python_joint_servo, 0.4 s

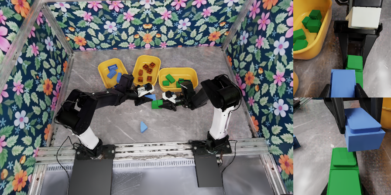R joints 21 112 32 38 -62 -39, 262 -53 37, 2 95 -32, 100 -2 0, 31. L joints -30 95 44 8 41 36, 277 8 96, 11 -84 -53, -99 -10 -5, 31. Camera -156 36 896, 48 -1 -88, -4 -100 -1
right.servo_j([0.359, 1.959, 0.558, 0.672, -1.084, -0.680])
right.gripper.move(0.031)
left.servo_j([-0.531, 1.665, 0.775, 0.131, 0.718, 0.629])
left.gripper.move(0.031)

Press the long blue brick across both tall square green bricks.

right.servo_j([0.359, 1.952, 0.553, 0.653, -1.067, -0.671])
right.gripper.move(0.000)
left.servo_j([-0.568, 1.724, 0.834, 0.104, 0.767, 0.630])
left.gripper.move(0.000)
